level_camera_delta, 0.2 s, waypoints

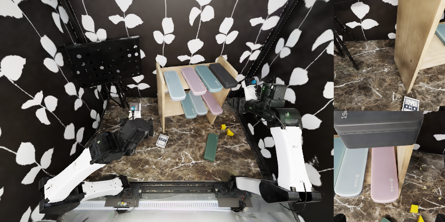R 356 482 466, -16 55 82, 98 1 18, 84. L -112 498 352, 6 44 90, 100 -1 -6, 88. Camera 887, 1 77 64, 100 -1 0

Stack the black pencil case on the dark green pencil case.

R496447508518491502501 L500500500500500500501
